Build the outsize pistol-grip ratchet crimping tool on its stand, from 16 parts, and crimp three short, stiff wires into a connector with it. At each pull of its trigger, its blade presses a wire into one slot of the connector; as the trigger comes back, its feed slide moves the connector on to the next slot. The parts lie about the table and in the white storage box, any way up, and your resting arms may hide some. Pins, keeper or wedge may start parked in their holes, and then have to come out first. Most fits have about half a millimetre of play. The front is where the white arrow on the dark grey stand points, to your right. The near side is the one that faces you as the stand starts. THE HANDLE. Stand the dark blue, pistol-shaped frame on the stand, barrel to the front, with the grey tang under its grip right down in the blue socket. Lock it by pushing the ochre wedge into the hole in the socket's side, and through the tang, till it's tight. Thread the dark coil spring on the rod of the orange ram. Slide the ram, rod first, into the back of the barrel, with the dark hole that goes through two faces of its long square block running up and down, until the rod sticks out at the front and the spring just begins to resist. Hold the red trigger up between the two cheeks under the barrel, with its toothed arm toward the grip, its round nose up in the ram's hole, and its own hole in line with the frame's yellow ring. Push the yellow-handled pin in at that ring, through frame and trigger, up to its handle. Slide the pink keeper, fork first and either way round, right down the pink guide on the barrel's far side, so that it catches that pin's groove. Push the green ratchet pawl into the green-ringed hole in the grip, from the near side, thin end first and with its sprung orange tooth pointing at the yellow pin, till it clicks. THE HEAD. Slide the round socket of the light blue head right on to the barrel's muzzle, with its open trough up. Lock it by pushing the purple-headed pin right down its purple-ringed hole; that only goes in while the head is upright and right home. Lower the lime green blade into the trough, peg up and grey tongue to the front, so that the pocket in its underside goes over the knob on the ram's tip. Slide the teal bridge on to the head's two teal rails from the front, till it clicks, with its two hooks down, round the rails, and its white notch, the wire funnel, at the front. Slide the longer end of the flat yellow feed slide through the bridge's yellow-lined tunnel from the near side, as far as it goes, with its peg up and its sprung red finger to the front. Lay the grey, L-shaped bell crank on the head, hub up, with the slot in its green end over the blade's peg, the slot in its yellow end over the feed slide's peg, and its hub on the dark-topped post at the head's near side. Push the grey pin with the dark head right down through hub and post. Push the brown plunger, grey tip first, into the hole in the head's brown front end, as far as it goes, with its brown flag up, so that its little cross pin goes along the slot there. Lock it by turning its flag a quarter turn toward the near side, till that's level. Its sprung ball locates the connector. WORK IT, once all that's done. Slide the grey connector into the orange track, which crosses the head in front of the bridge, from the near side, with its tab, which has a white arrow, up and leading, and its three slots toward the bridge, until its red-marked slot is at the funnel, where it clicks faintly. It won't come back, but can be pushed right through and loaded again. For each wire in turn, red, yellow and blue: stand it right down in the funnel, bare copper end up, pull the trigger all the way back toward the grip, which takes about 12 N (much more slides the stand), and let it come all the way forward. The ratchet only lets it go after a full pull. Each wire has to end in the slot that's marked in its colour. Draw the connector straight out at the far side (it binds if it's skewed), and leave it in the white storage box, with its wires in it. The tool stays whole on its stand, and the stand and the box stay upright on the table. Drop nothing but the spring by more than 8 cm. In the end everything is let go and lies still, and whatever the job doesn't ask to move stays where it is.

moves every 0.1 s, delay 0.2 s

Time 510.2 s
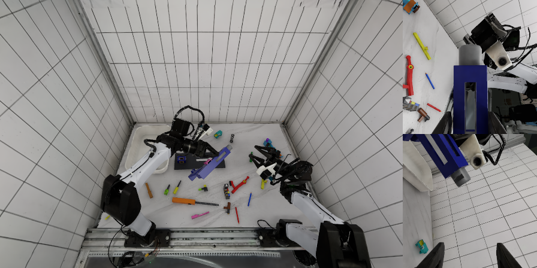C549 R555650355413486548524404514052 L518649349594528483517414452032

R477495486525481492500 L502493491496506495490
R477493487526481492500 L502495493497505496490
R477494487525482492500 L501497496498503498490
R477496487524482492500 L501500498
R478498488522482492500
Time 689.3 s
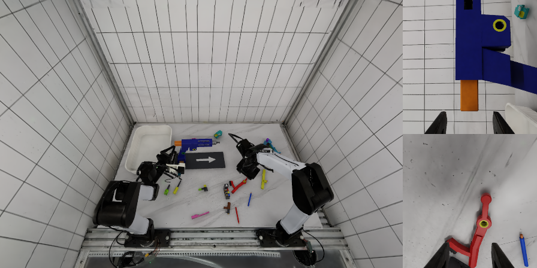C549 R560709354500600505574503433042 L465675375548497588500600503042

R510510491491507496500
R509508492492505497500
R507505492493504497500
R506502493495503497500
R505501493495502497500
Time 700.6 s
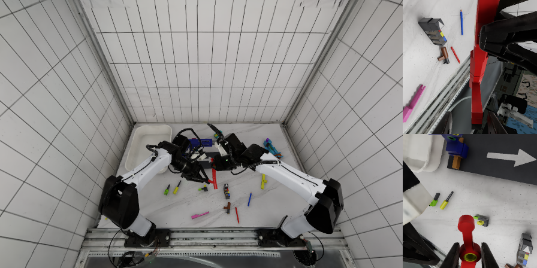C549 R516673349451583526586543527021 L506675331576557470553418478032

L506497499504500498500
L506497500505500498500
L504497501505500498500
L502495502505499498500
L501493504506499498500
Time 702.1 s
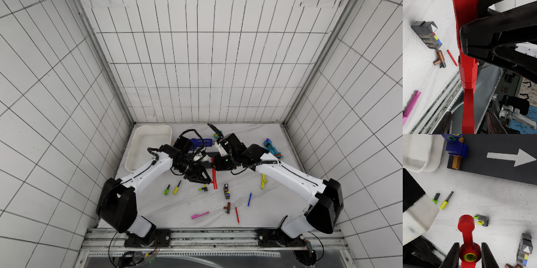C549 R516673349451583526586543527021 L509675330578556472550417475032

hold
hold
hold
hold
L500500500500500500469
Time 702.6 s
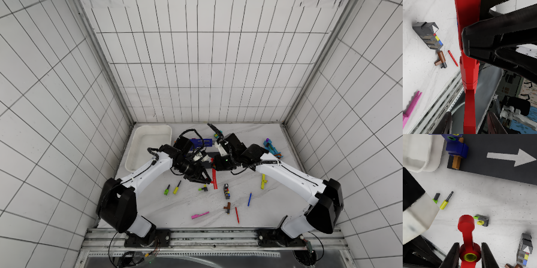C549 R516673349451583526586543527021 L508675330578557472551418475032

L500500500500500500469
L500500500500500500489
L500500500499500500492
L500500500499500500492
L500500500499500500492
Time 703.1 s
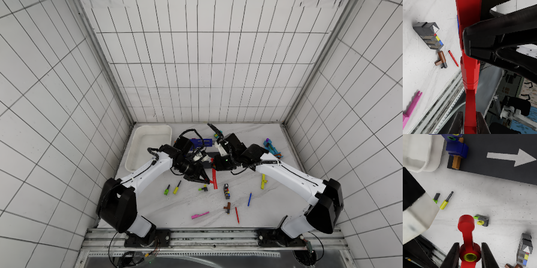C549 R516673349451583526586543527022 L508675330577557472551418475009

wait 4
R500499500500500500516
R500499500500500500516
R500499500500500500514
hold
hold
hold
R507493496499500499500
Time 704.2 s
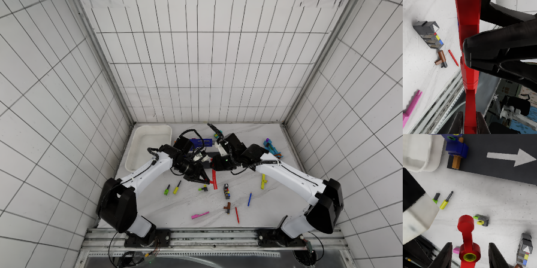C549 R516673349451583526586542527036 L508675330577557472551418475009

R514486491498500498500
R515476491499500500500
R514464494502500503500
R510466496504500504500
R507474497504499503500
R503484497503498502500
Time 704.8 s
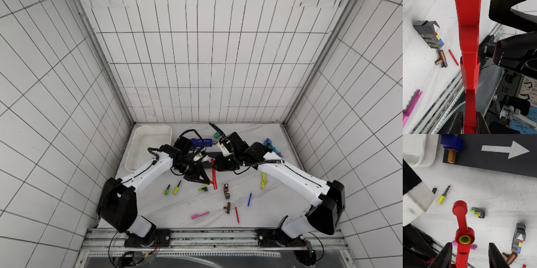C549 R520669347453585525587542525036 L508675330577557472552418476009

R502489499502498502500
R501488500503499502500
R500488500503499502500
R500488500503499502500
R500489500502499502500
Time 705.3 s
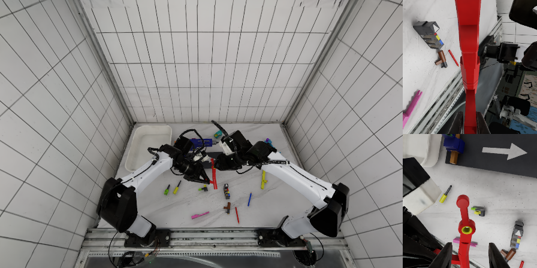C549 R520667346453585524587541526036 L508675330577557472551418475009

R500493500
hold
hold
R500502500
hold
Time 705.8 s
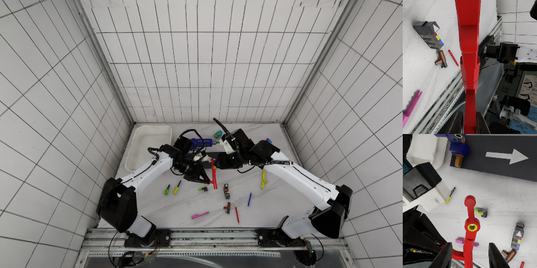C549 R520664346451583526586543527036 L508675330577557472551418475009

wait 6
L489497507507500501492
L479494514514500501492
R494500505506496504500 L474494519522499501492
R487498509512491508500 L472496522527499502492
R483498511517487512500 L473496519530499503492
R480495511521484514500 L474499519530499503492
R478491512523483516500 L474502520530498504492
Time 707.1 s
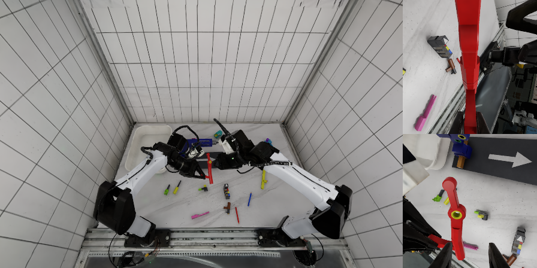C549 R519667347446580527583544535036 L502672336579560484550423460009

R476490513524482517500 L474504521530498504492
R476490513525481518500 L474502523530498504492
R476490512525481518500 L474501524531498504492
R476488510526481518500 L475500524531498504492
R476486509526480518500 L475499523531498503492
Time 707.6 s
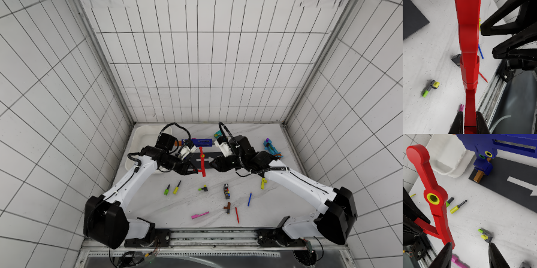C549 R512670351427562530564546562036 L492670343578562507552442437009

R477486509527480518500 L475498524532497503492
R478489509526480518500 L474497525532497504492
R478495507524481517500 L475496525532497504492
R479498506523481516500 L475495526533497504492
R481496504523482516500 L475498523530496504492
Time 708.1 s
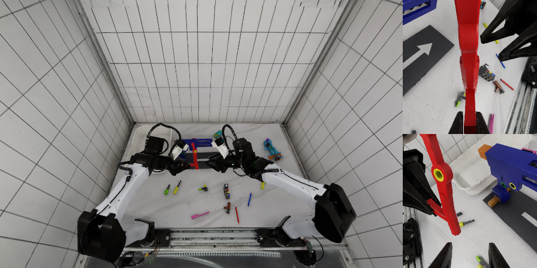C549 R507670355413541527543538582036 L485670349577558526553462424009

R482495504524482516500 L474499520527496503492
R483495502524482515500 L482498515520497503492
R484497502523482515500 L490496510514498502492
R486500502521483514500 L497495506510500501492
R487503503519485513500 L497497503508499501492
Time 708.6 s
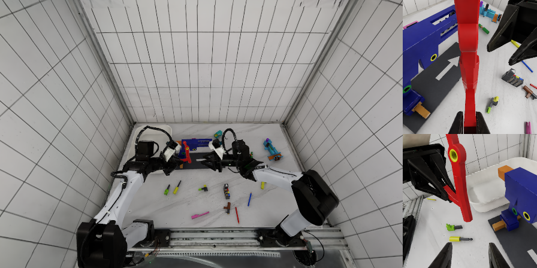C549 R500673358403519514518521596036 L477670355575552542557482420009

R491499501515489510500 L497498502506499501492
R489494500513491508500 L497499501505499501492
R488489500511493507500 L497498502504499501492
R487492501508495506500 L497499502503499501492
R488500499505496504500 L497501502
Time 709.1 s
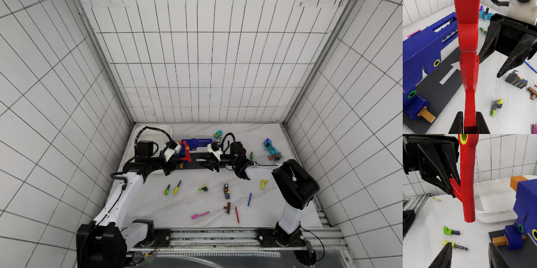C549 R497674360401509505506509599036 L477669355575549544557487419009

R489504499503496502500 L498501501
R488503499503496502500
R487502498503496502500
R489502497503497502500
R491502496502497501500
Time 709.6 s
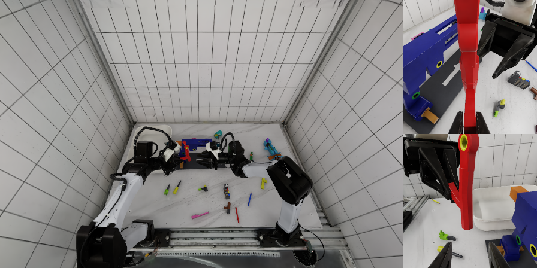C549 R494675361400507503503506600036 L477669355575549545557488419009

R493502496
R494501497
R494502497
R494502496
R495502497
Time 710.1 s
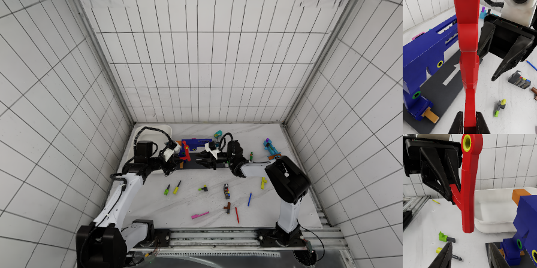C549 R493675361400507501501505600036 L476669355574549545557488419009

R497501498
hold
hold
hold
hold
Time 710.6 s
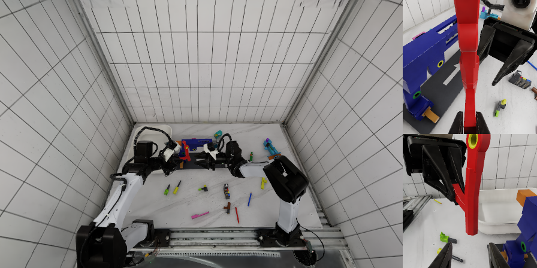C549 R492676360400506500500504600036 L476669356574549545558488419009

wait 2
R493501501500501500500
R487501502500502500500
R483501503
R487501504499503500500
R490501506499504500500
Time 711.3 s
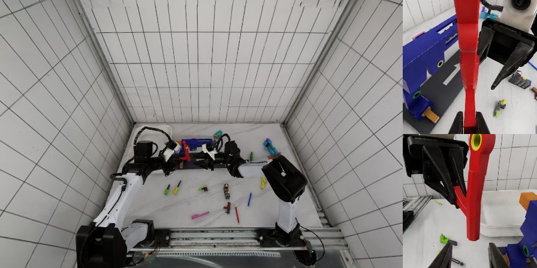C549 R489675359400506498499504600036 L476669355574550545558488419009

R492501505499504500500
R491501504499503500500
R491501503
R492501504
R493501504
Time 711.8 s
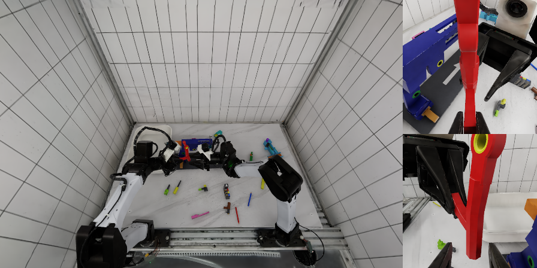C549 R484675359400505499499503600036 L476669355574550545558488419009

R496502504
R498502504498502499500
R500503504498502499500
R500503504498502499500
R500504503497502499500
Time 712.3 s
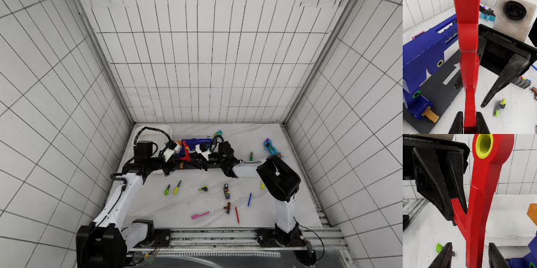C549 R483675359400505499499502600036 L476669355574550545558488419009

R500503503497502499500
R501503503498502499500
R501502502
R500502501
hold
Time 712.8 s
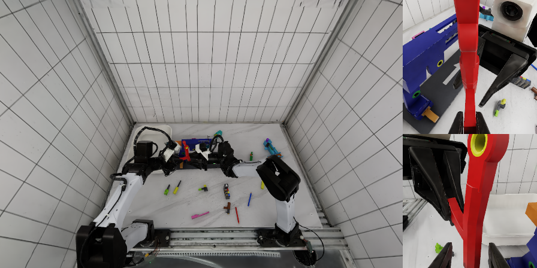C549 R483675360400505500501503600036 L476669355574550545558488419009

hold
hold
hold
R500500499500500500464
R500500499500500500464
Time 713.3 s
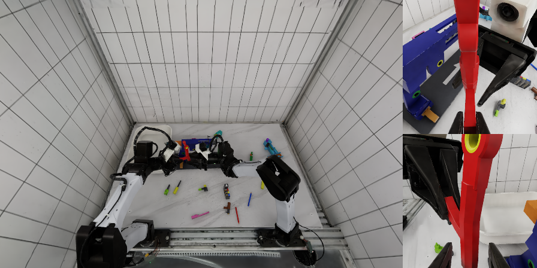C549 R483676360400506501501504600036 L476669355574550545558488419009

R500500499500500500486
R501500500500500500485
R501500500500500500485
hold
L500500500500500500516
L500500500500500500516
L500500500500500500513
hold
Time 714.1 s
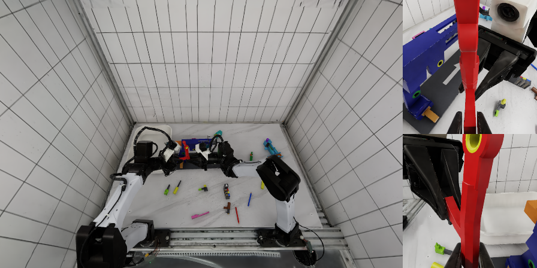C549 R483676360400506501501504600015 L476669355574550545558488419024

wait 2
L495497494499501500500
L491496488498502500500
L490494485498503499500
L495493486498504499500
L492489489500503499500
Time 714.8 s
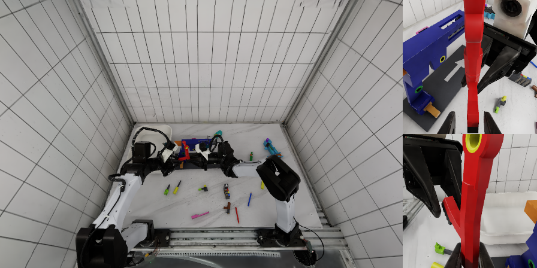C549 R483676360400506501501504600015 L473669354573551546559487420024

L486484491501501499500
L489486493
L497490494
L504497494500504498500
L504498496499503498500
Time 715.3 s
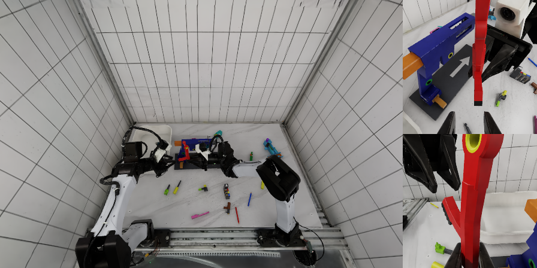C549 R483676360400506501501504600015 L468665352572550548560489421024

L503498497500503499500
L503498497
L502498498
L502498499
hold
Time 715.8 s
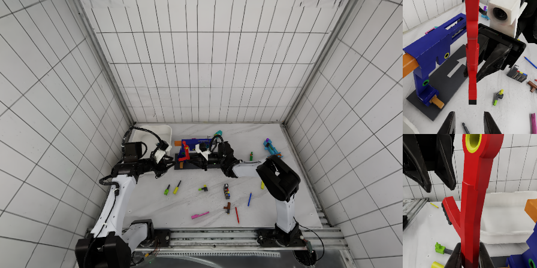C549 R483676360400506501501504600015 L469665351574550546558488419024

hold
hold
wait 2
R506499500
R513499500
R523495508495505496490
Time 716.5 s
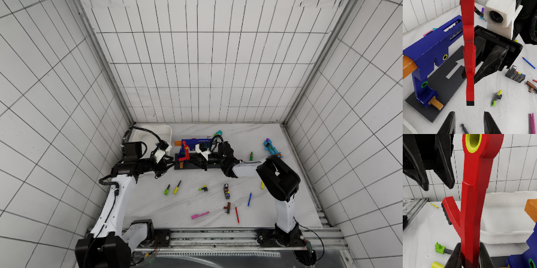C549 R483677360400506501501505600015 L469664351574550546558488419024

R531487516492510493490
R537476522491514492490 L498509499496497503500
R538475522490515491490 L496517498492494507500
R537485521489515490490 L494523497489491510500
R538495521487514490490 L493529496486490512500
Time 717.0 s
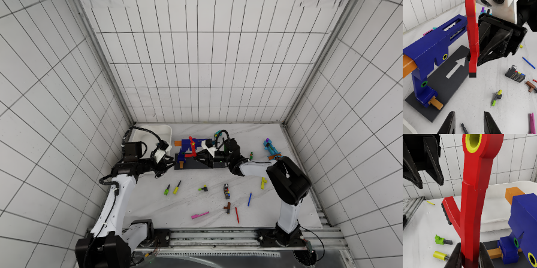C549 R495670366402513513514512598015 L469666351572553545559488420024

R539497522488514490490 L491531495485488513500
R538493522489514491490 L490532495485487513500
R539488522491513492490 L490533494485487514505
R539483522493513493490 L490534494485487514505
R538484521494512494490 L490535493485487513500
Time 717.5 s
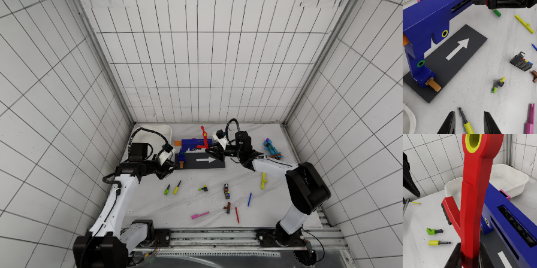C549 R509670374407526526533524591015 L469673349562566543566485427027

R537484521496512495490 L489535493485487513500
R537484522497511495490 L489535492485487513500
R537482522498511496490 L490536491484488513500
R525482515500507497490 L489539489483487514507
R513484507502503498490 L489543488482486516507
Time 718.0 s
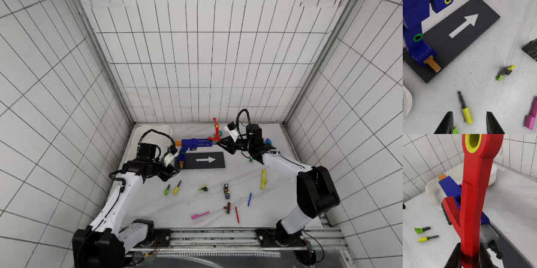C549 R525667383415535539549529582015 L468681347549579537575484435029

R503487501503500499490 L488544487481485518507
R500487500504499499490 L487545486480485519500
R500485500504499500490 L486545486481484519500
R500485500504499500490 L485543486482484519500
R500485501504500500490 L485539486483485519500
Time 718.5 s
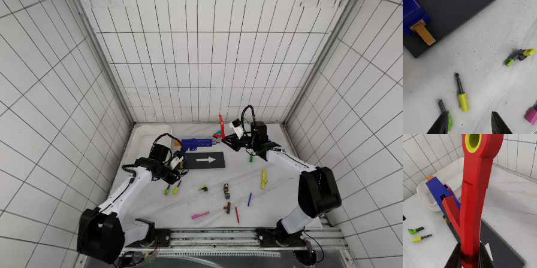C549 R528667385417537541552530580015 L468695344531593522583485447039

R499489500503500500490 L485534486485486517500
R500495500 L486528488487488516500
L487518491492490512500
R500502501 L489514493494493511500
R500502501 L490511494495494509500
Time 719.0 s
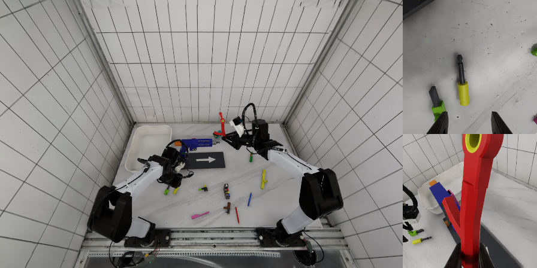C549 R528663385416535542552527581015 L467706340514599506591490459039

L491512494495495509500
L492512494494496509500
L492512495495496509500
L492511495495496509500
L492510495496496508500
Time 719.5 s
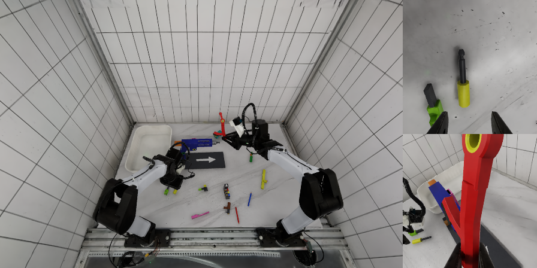C549 R529663385417535542552527581015 L467710339509600500592492463039

L492507495497497507500
L492504496498498506500
L492502496499498506500
L491502497499498506500
L491503496499498506500
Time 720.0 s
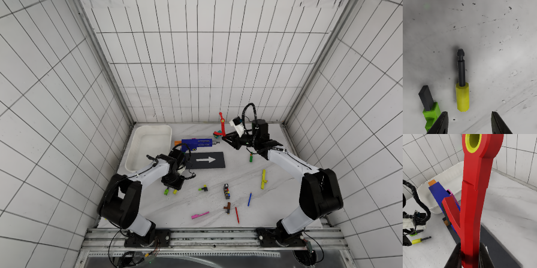C549 R528663386417535542552527581015 L467712339507600498593493464039

L491503496499498506500
L493503496498499505500
L494502496498499504500
L496502497
L498500499
hold
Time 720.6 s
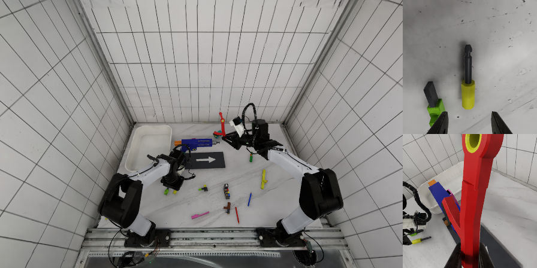C549 R528663386417535542552527581015 L465713338502600497594497465039

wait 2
L502511502502501499500
L503521505503501498500
L502530500501501499500
L500531497500501500500
L500522498
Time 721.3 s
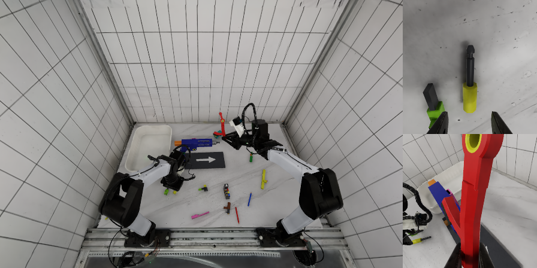C549 R528663386417536542552527581015 L465717338501600497594498465039

L501512501
L501506502
L501505501
L500505498
L499504498499501500462
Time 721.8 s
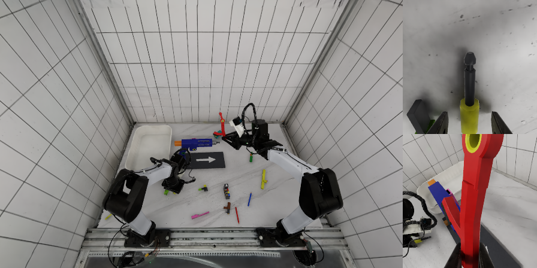C549 R528663386417536542552527581015 L465721337502600498594498465039

L499502498499501500462
L500501500500500500484
L500501500500500500486
L500501500500500500486
L500501500500500500486
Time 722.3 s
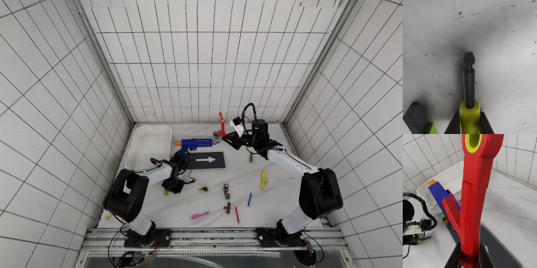C549 R528663386417536542552527581015 L465722337501600497594498465015

L500486499
L499471499
L500471500
L501474502
L500484501
L500489499
L501489501
L501490502
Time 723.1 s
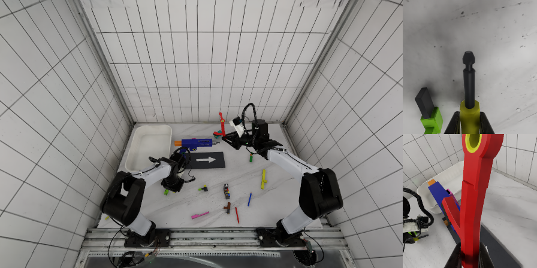C549 R528663386417536542552527581015 L464717336501600496594498465015

L502492503
L501496502
hold
hold
hold
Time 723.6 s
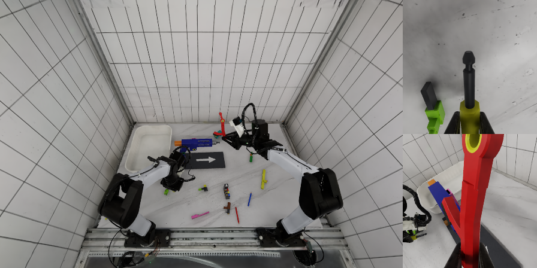C549 R528663386417536542552527581015 L465715337501600498594498465015

L502500502500492500490
L504500504500483500490
L506499506500476500490
L507500507499472500490
L507502506498470501490
L507504505497468501490
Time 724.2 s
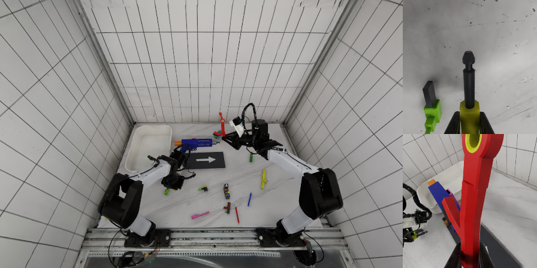C549 R528663386417536542552527581015 L466713339502600500598498481015

L506504504497468501490
L506503505498467501490
L506503505498468501490
L506504505498468501490
L505505505497470502490
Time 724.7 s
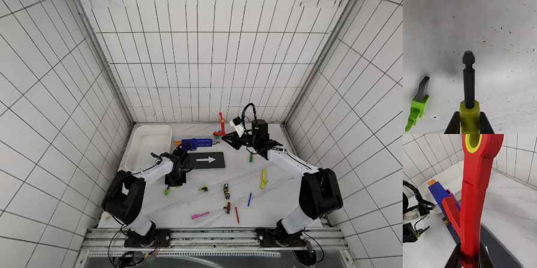C549 R528663386417536542552527581015 L469712342503600501599497517015

L505505505497472502490
L505513506498478501490
L504519505499483501490
L503523505500488501490
L502522504500492501490
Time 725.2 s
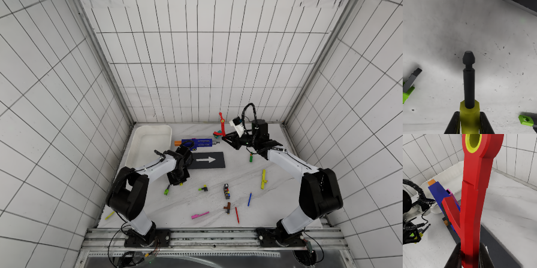C549 R528663386417536542552527581015 L472712344503600501589497545015

L499521500499494501490
L497521496498496502490
L495521494497497503490
L495522493497498503490
L494522493496498503490
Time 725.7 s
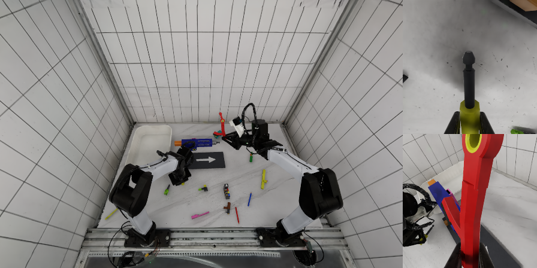C549 R528663386417536542552527581015 L473716346504600502587496550015

L494521492496499503490
L495517493497499503490
L495515493497499503490
L495513494498499503490
L495512494498499503490
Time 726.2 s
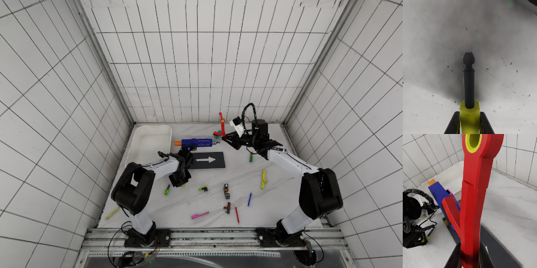C549 R528663386417536542552527581015 L473719346503600501586497550015

L495512494497499503490
L495512494497499503490
L495511495497499503517
L496507496499499502517
L498502499500499501514
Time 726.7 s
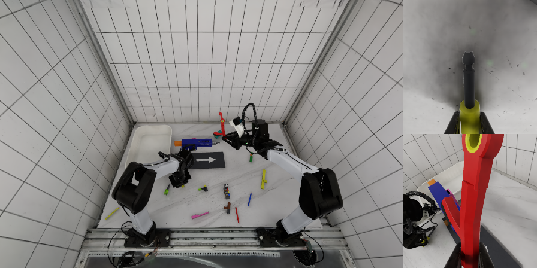C549 R528663386417536542552527581015 L472722344501600499586499551017

hold
hold
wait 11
L500480499499501500500
L498461496498502501500
L499460498499511501500
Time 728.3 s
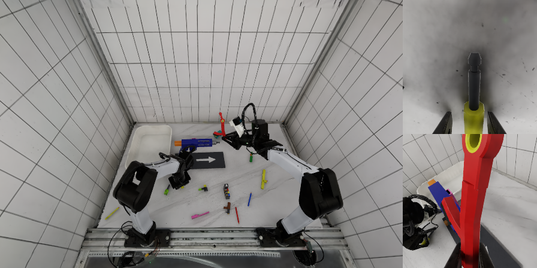C549 R528663386417536542552527581015 L472721344500600498586501551031

L498469497499519502500
L496486493497526504500
L495495492495529506500
L496497495496531506500
L498498497497532506500
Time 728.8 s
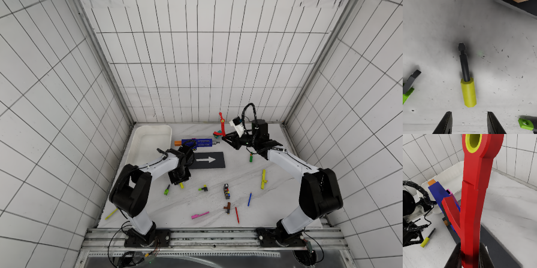C549 R528663386417536542552527581015 L472712345498600499594502535031

L497501498496532506500
L497502498496532507500
L497502499496532507500
L498502499496532506500
L497502499496532506500
